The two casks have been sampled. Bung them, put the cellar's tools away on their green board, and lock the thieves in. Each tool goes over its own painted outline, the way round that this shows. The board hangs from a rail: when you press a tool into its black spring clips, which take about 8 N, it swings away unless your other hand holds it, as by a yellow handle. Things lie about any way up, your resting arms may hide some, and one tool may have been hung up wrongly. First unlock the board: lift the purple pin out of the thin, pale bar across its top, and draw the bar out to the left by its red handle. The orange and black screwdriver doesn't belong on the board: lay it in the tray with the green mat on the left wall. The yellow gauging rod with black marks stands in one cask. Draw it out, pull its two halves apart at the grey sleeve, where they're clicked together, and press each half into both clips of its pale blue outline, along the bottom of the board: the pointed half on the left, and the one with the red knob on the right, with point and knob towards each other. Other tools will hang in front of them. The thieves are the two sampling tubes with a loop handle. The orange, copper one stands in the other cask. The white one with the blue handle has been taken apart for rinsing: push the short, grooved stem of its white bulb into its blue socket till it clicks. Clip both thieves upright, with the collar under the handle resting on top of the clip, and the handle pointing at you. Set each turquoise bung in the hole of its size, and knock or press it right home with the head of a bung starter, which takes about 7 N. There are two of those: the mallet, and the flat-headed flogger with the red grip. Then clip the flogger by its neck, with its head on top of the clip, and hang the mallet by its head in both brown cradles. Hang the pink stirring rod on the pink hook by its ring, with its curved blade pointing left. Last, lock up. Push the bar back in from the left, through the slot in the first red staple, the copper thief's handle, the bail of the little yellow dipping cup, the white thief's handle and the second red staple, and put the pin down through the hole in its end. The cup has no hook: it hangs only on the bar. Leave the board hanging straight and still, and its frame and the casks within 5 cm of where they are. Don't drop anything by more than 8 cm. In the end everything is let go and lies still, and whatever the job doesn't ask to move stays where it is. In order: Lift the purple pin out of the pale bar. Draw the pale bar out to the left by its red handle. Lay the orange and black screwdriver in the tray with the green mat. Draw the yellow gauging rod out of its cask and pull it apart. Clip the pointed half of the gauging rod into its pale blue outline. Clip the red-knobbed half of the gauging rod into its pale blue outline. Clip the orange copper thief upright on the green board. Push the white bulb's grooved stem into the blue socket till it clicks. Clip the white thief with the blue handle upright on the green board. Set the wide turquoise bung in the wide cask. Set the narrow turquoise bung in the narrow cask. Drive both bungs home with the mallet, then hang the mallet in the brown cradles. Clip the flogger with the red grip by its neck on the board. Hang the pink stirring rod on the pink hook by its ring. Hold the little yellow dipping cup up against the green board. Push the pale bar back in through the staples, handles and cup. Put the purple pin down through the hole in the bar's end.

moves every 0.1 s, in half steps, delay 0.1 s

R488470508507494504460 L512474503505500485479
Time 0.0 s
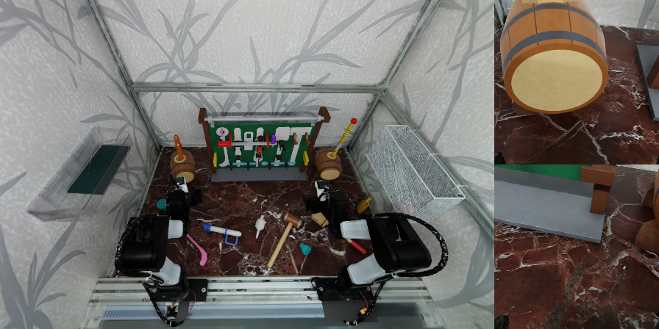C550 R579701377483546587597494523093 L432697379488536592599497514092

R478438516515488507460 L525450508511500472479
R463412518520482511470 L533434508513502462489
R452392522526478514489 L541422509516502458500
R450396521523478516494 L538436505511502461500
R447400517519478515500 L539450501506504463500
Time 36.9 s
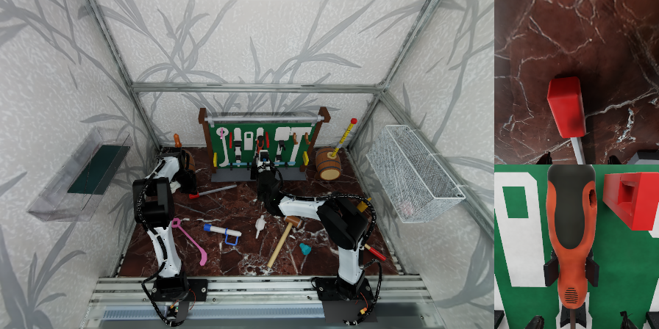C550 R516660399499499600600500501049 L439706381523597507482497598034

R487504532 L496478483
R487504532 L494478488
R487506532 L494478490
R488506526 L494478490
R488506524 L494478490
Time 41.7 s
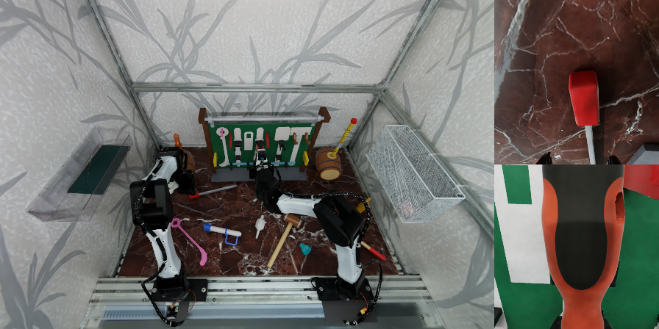C550 R514664400496502600600497504022 L438703379523597506482498598034

R506474464506502508490
R512472466506504508490
R514474464506504508490
R514470466506504508490
R513468472508504508490
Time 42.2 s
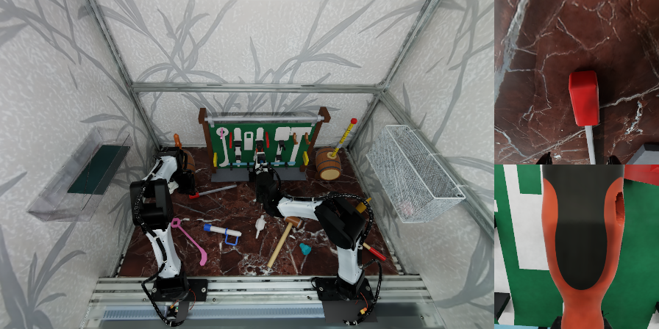C550 R514664397496503600600496504022 L438703379523597506482498598034

R511470478508504508490
R511472480506502508490
R511474480506502508490
R511476480506502508490
R508476483506502508490
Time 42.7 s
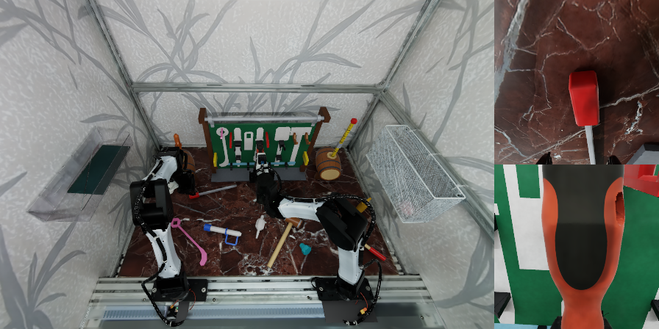C550 R515663395496502600600497504022 L438703379523597506482498598034

R504482491505502505490
R503492497
hold
R500506500
R498506500
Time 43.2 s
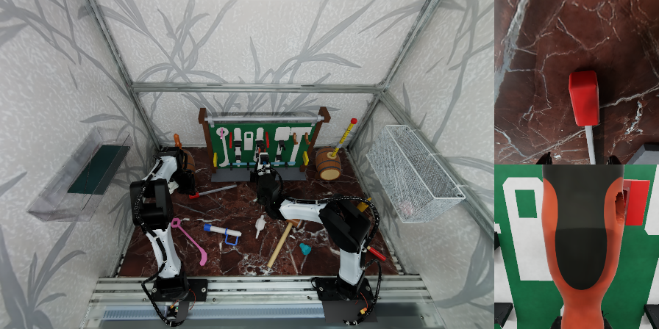C550 R516660394498499600600500502022 L438703379523597506482498598034

R498504500
R498504500
R498504502
R498504502
R498504502
hold
R498504500
R498504500
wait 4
R500522490491498496490
R502542480481496494490
R508564467467492491490
R514572458459490491490
R511550468468492495490
R518554467464494498490
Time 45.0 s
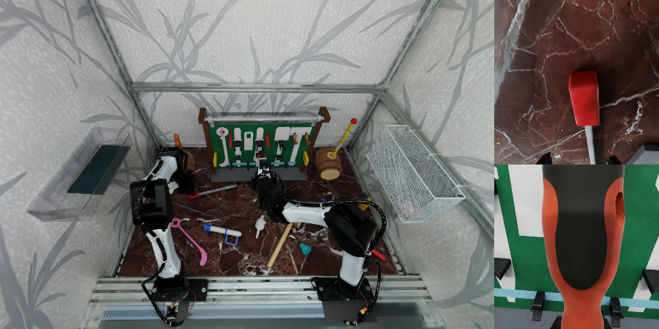C550 R517668389495514599600493506022 L438703379523597506482498598034

R523564464458494497490
R532574458449492497490
R539572455445494498490
R543572456443496499490
R549572458441498499490
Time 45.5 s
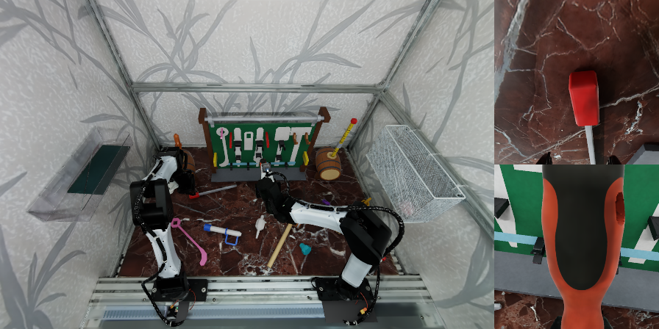C550 R520677382490538592599493513022 L438703379523597506482498598034

R545560465442500501490
R535544471444500504490
R529536472443502506490
R527534471443504506490
R528546465442506503490
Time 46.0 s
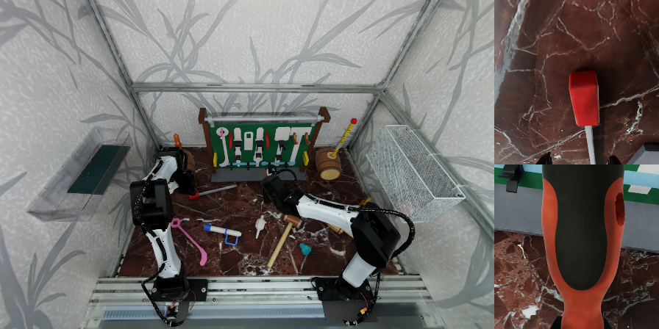C550 R527688376490567573599497516022 L438703379523597506482498598034

R527558463439506498490
R520564466437508496490
R517568469435510496490
R513566468435510496490
R513560468436512494490
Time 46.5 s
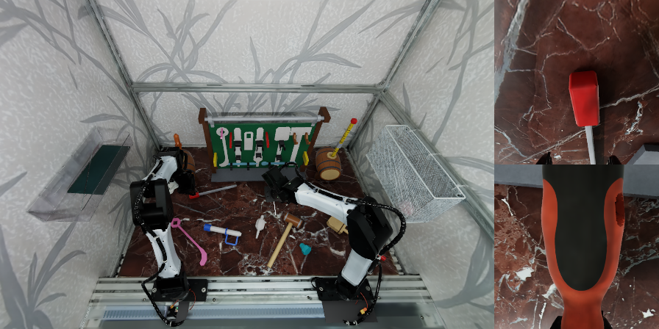C550 R530696372492589545599502512022 L438703379523597506482498598034

R513556470438512492490
R513554472444514493490
R515548471450512493490
R519542471459512493490
R518536475467510492490
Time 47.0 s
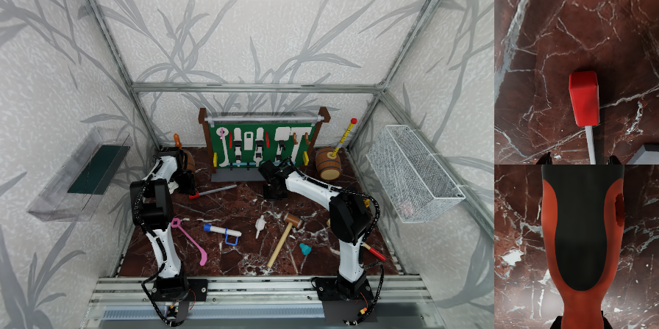C550 R529702371496597522600503507022 L438703379523597506482498598034

R517532479473508494490
R516532485475508494490
R515534487475508494490
R515528489479508493490
R515524489483506494490
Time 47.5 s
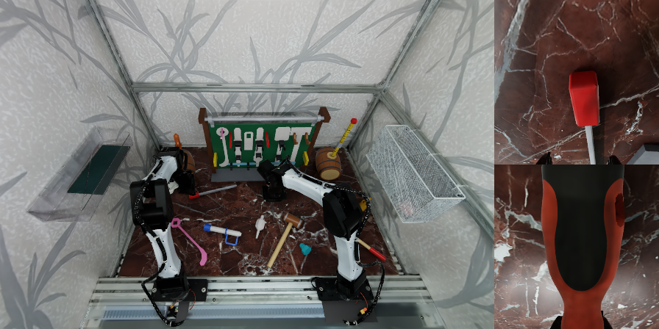C550 R529706370497599512600502505022 L438703379523597506482498598034

R515516487485506495490
R515514489487506495490
R514514491489506495490
R514516491489506495490
R512514492491504496490
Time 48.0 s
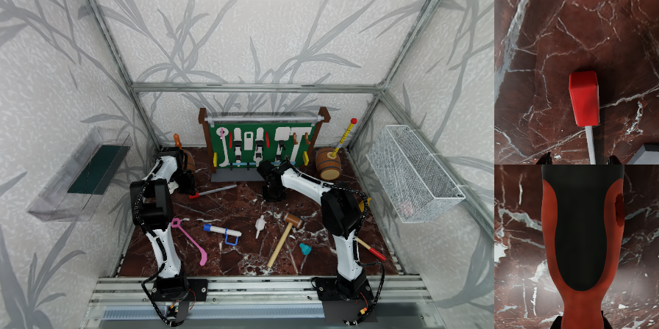C550 R530707369498600509600502504022 L438703379523597506482498598034

R510510494493504496490
R505502497
hold
hold
hold
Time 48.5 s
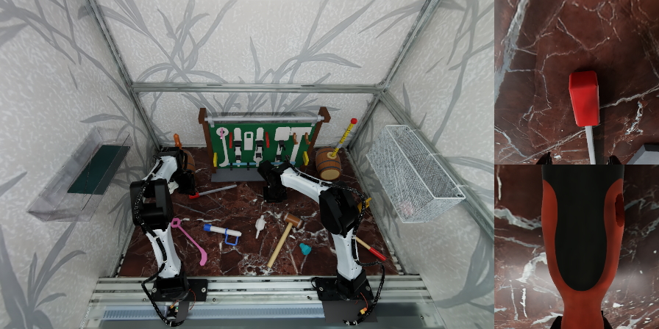C550 R531708368500600506600500501022 L438703379523597506482498598034

hold
R500518500
R500534500
R500546500 L517500498508512508522
R503554497 L536500496515522514522
R503542497 L555494494524534520512
R500526498 L565472502536540523500
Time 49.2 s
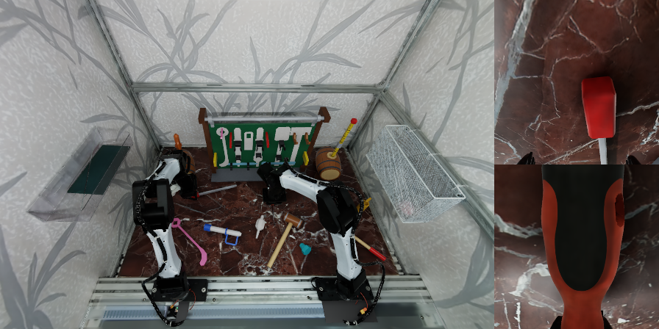C550 R531713369500600505600500501022 L442707376522598503487499599056

R500514498500498500516 L567458513546542525500
R503512497500498500516 L566458517548540525500
R502482498503498503514 L568464516546540525500
R500452500505498503500 L572468516544540524500
R500452498505500503500 L547468519535528518500
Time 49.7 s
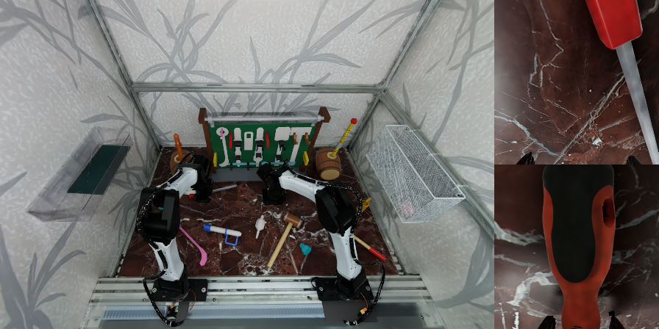C550 R531714369499600506600500501035 L460707372512598516519482597056

R500432498505500503500 L548464521537526519500
R498416500507498506500 L555462519539526519500
R498422502507498506500 L544464514535522516500
R498426498507498506500 L559460513536526514500
R501434494 L562458516538528515500
